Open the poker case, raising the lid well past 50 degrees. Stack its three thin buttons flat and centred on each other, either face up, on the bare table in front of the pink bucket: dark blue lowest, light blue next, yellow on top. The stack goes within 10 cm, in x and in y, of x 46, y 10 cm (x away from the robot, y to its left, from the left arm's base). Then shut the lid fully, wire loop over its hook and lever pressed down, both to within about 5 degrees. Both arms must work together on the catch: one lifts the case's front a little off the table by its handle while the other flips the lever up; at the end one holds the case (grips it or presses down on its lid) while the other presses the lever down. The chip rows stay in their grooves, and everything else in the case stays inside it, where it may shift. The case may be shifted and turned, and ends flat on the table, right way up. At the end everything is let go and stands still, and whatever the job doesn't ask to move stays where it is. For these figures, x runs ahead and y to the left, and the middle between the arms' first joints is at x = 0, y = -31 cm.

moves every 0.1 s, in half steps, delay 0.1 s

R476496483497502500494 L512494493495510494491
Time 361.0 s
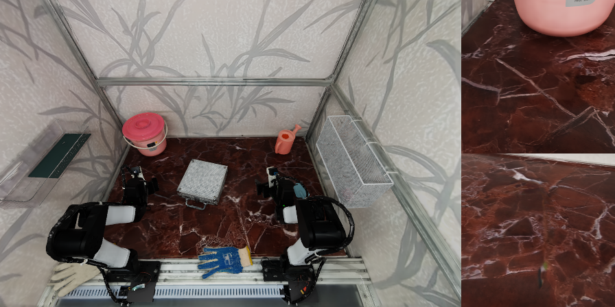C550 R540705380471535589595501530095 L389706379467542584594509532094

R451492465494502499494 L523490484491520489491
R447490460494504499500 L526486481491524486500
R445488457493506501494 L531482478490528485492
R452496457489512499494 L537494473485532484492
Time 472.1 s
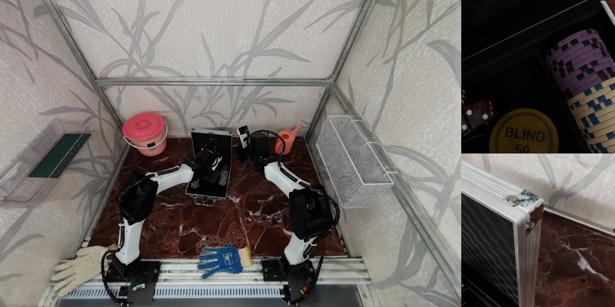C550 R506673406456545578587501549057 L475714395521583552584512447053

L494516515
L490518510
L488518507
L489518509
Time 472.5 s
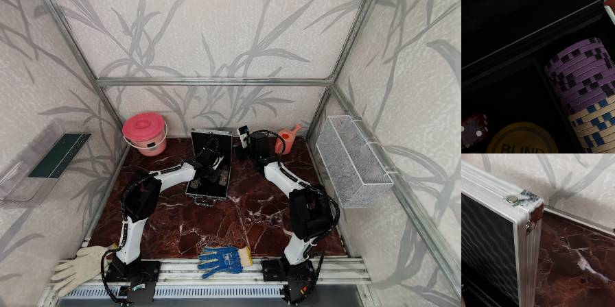C550 R506673406456545578587501549057 L476717396521584550583512446053

L489518509
L490518510
L492512512
L490508510
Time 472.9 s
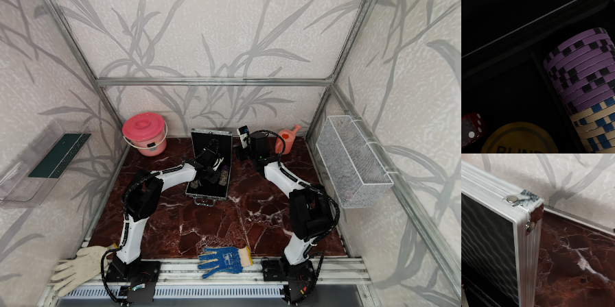C550 R506673406456545578587501549057 L476719396520585549583512445053

L490506510
L491504508
L491504508
L491506508
L492506506
L493508503
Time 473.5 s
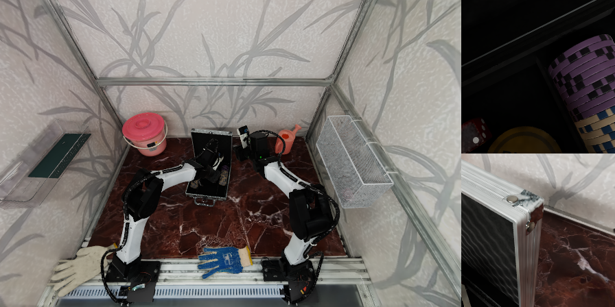C550 R506673406456545578587501549057 L476719397521584550583512446053

L494508499
L496506495
L498506494
L499504496
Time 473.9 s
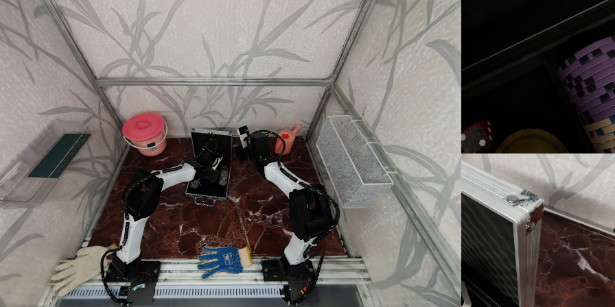C550 R506673406456545578587501549057 L475719398521584550584512447053

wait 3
L503498500
L504498502
L504498502
L504496502
L503496500499502498495
L503498500499502498495
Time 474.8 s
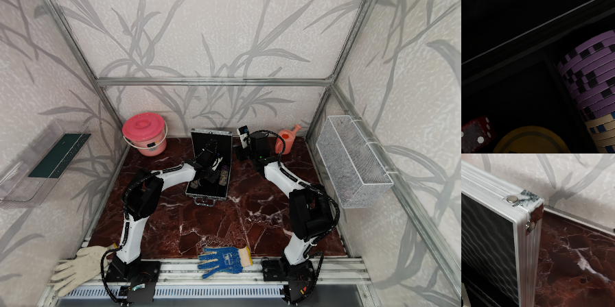C550 R506673406456545578587501549057 L475720397520584550584512447053

L501498502500502500493
L501496502500500500493
L500496503500500500493
L500498503500500500493
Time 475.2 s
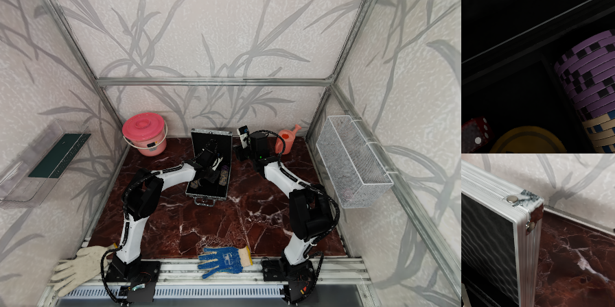C550 R506673406456545578587501549057 L475720397521584550584511446046

L501498502500500500495
L500498503500500500495
L498496501500500500506
hold
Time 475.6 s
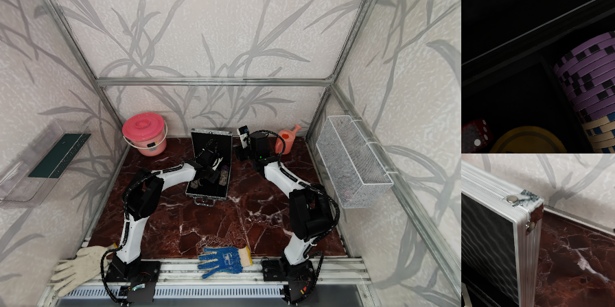C550 R506673406456545578587501549057 L475720397521584550583511446045

hold
hold
L500490500
L500482497
L498468494
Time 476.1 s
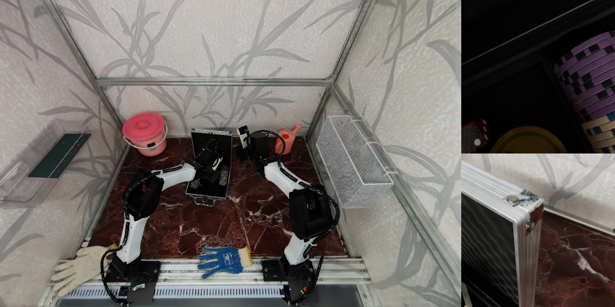C550 R506673406456545578587501549057 L475720397521584549583511446045

L498456491
L496436485
L494418479
L496422483
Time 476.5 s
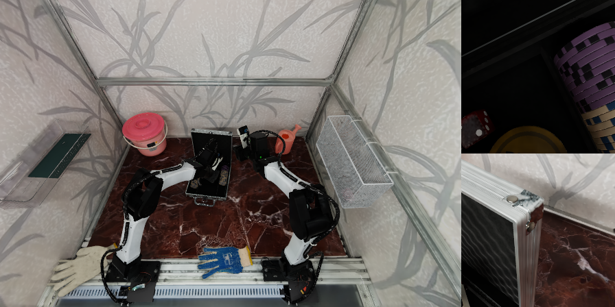C550 R506673406456545578587501549057 L474719396520586547583511446045

L500434490506500495500
L503456495505500496500
L503470495
L505470496
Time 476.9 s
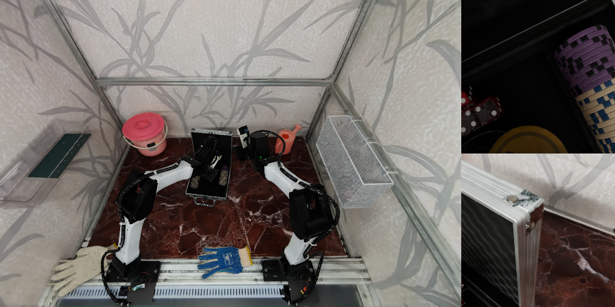C550 R506673406456545578587501549057 L473713395520586547583511446045

L506468498506500495500
L507468499506500495500
L506472501505500496500
L503484500
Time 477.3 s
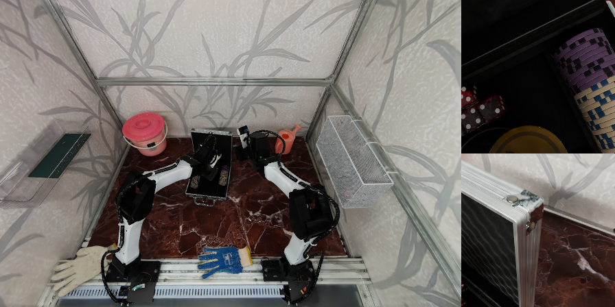C550 R506673406456545578587501549057 L473711395521585549583511446045

hold
L500504500
L500504500
L500504500
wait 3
L500504500
L500504500
L500506500
L500504500
L500504500
L500504500
L500506500
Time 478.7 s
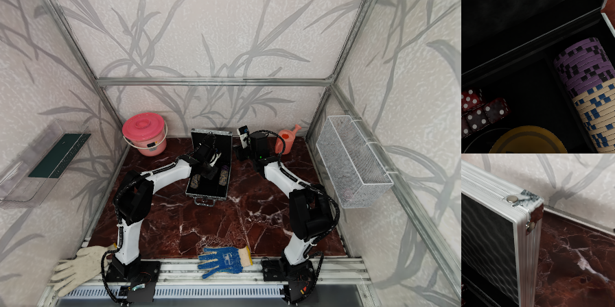C550 R506673406456545578587501549057 L473709395521584549584511446045

L500504500
L500506500
L471504493506490498500
L441500488509482495500
L415498481515474493500
L404474493522468490500
L403458507530466486500
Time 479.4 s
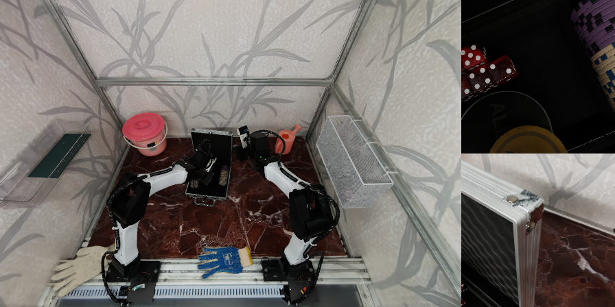C550 R506673406456545578587501549057 L466713389518585549587510451045

L405458507531466488500
L435470509524476491500
L435476506522478492500
L429480504522478492500
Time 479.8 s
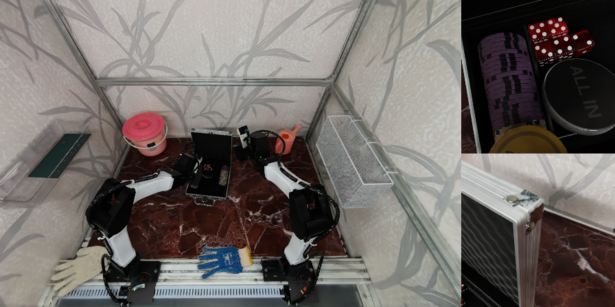C550 R506673406456545578587501549057 L453710388514579559593509465045

L407484496522474492500
L426480504519478495500
L428478507521480494500
L427480502521482494500
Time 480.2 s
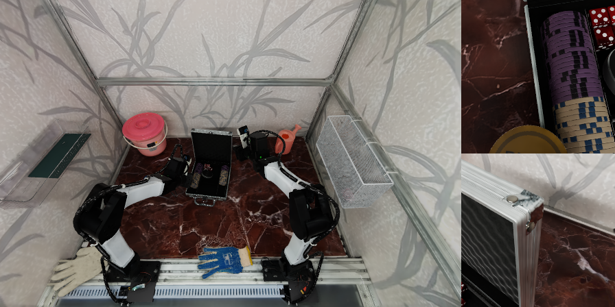C550 R506673406456545578587501549057 L441711387510576564596509475045

L408488495518478493500
L428486497516484495500
L433484500518486493500
L432488496518486493500
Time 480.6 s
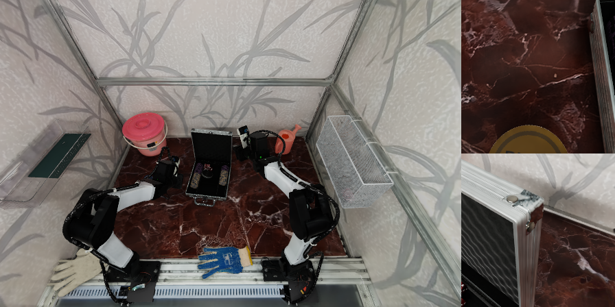C550 R506673406456545578587501549057 L429711386504573569599508486045

L416492491518484493500
L432490496517488496500
L436488498517490496500
L433488497520490496500
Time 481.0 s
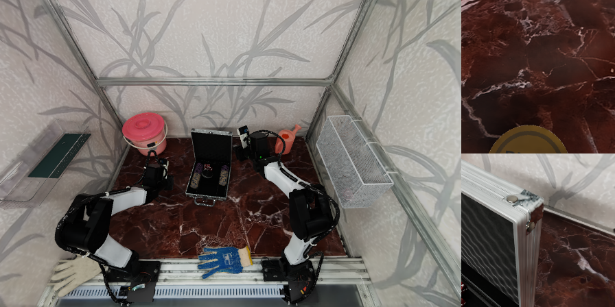C550 R506673406456545578587501549057 L417712384499570572600505496045

L417490493519488495500
L435488493516490497500
L439488498517494499500
L443488497517496499500
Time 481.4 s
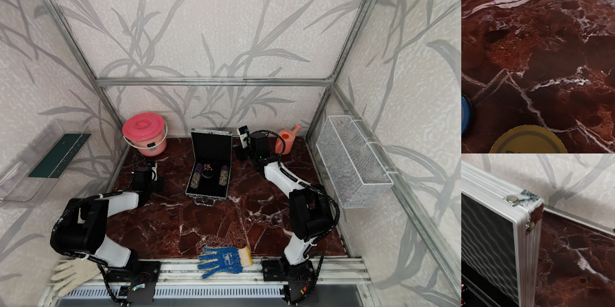C550 R506673406456545578587501549057 L404713383494567574600503505045

L441494494517496499500
L444494494516494500500
L462496497514500501500
L472500500511504501500
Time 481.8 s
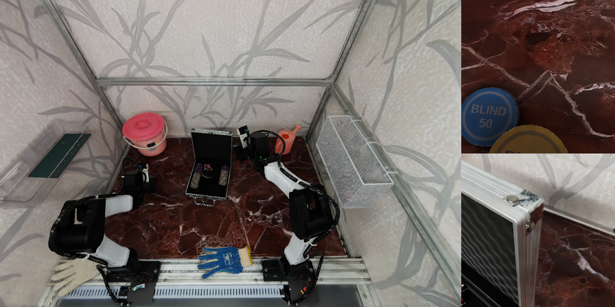C550 R506673406456545578587501549057 L395714382491564577599501511045

L476506499508504501500
L480512498504504502500
L485516494503506503500
L487516493503504503500
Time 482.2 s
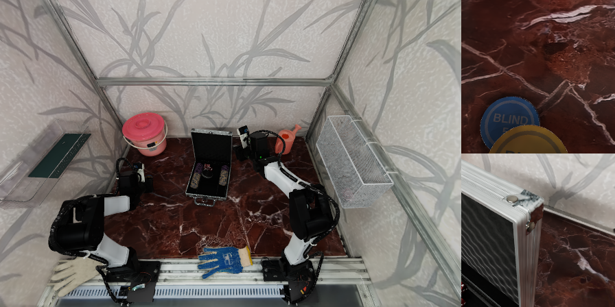C550 R506673406456545578587501549057 L391713383492561578599500511045

L485516494
L485516494
L489514493
L494508492
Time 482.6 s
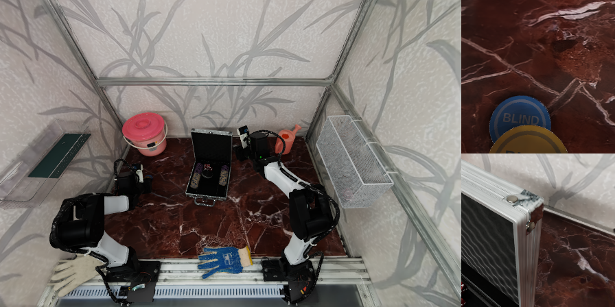C550 R506673406456545578587501549057 L388715383492561579599500511045

L499506493
L499508493
L498508491
L498508491
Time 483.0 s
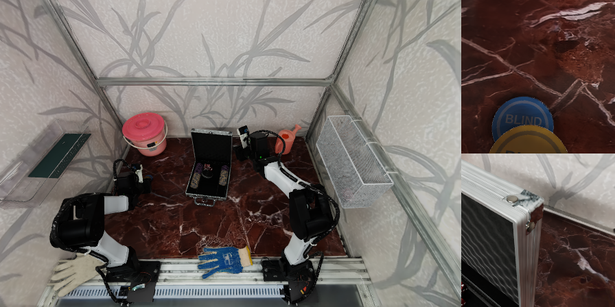C550 R506673406456545578587501549057 L388715383492561579599500510045

L498508494
L499504498
hold
hold
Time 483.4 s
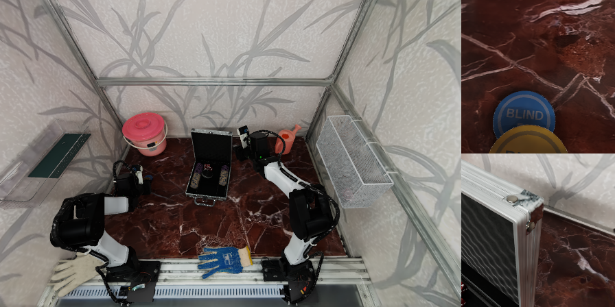C550 R506673406456545578587501549057 L388716382492561579600501509045

hold
hold
hold
L497506513
L493508526502500499500
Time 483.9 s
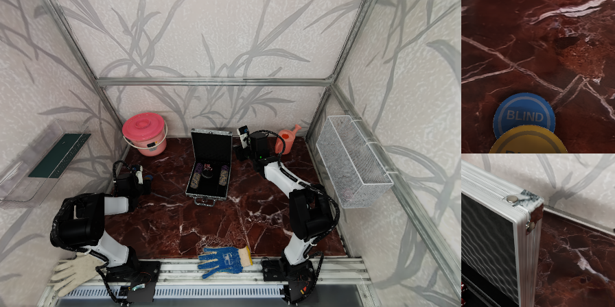C550 R506673406456545578587501549057 L388716382492560579600501509045

L494506528
L492492538506500501500
L491482543510500502500
L493482545510500502500
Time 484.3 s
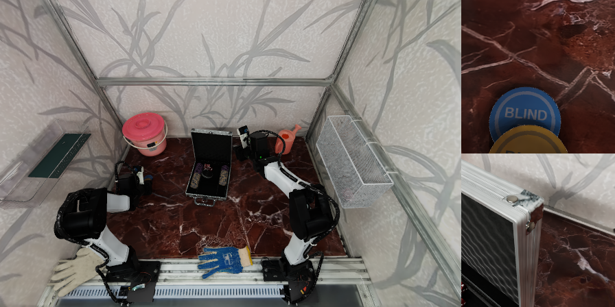C550 R506673406456545578587501549057 L387720384493562578600500509045

L493486536508500501500
L496492527506500501500
L496494527506500501500
L496492524506500501500
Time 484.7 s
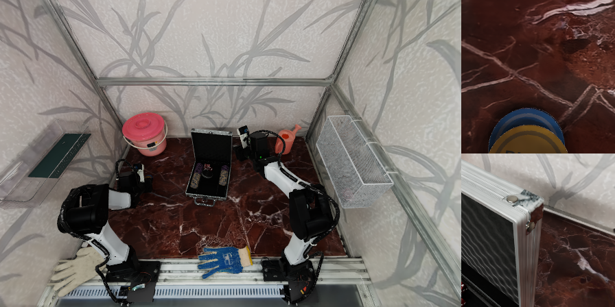C550 R506673406456545578587501549057 L387721387492561579600500509045

L496494521506500501500
L498498517506500501500
L497498515
L497498513
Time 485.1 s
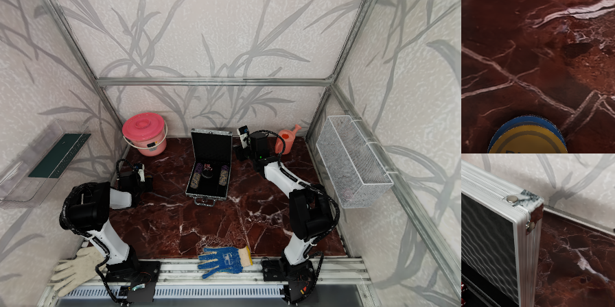C550 R506673406456545578587501549057 L386721389492560580600500509045

L499498508
L499498508
L501498507
L501498507
L499498506
L499498506
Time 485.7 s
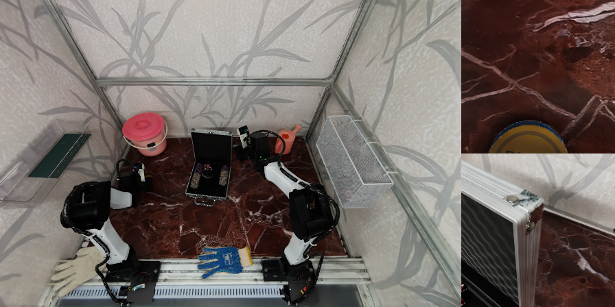C550 R506673406456545578587501549057 L386721389492559580600501509045

L500498503
hold
hold
hold
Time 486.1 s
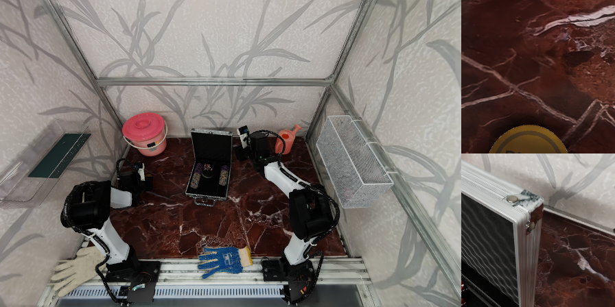C550 R506673406456545578587501549057 L386721390492559581600501509045

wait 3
R495500504 L501500502
R488500507500502500500 L501500504
R483500511500504500500
R480500516500506500500
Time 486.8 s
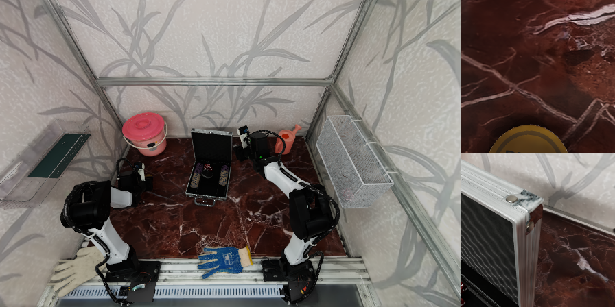C550 R507673406456545578587501549057 L386721390492559580600501509045

R475500517501508502500 L500504500500500500514
R475500517501508502500 L502504499500500500512
R477498519501508502500 L502492493500500500507
R478494523501508502500 L503478487
